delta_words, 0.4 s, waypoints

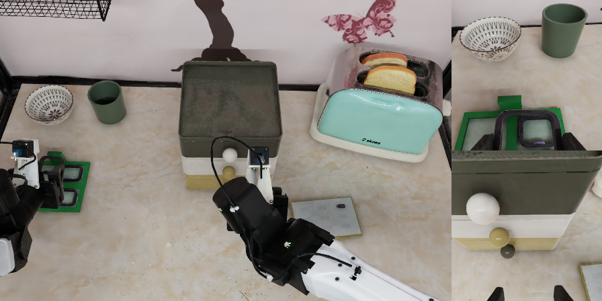R 61 692 350, -3 61 79, 100 2 2, 40. L -361 768 437, 4 43 90, 100 2 -5, 49. Camera 867, 1 84 54, 100 -2 0

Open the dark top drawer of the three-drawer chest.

R left 24 up 24 away 28 tipaway 16 ccw 3 open 5 L left 51 down 22 away 21 tipnear 8 ccw 1 tipright 1 close 15
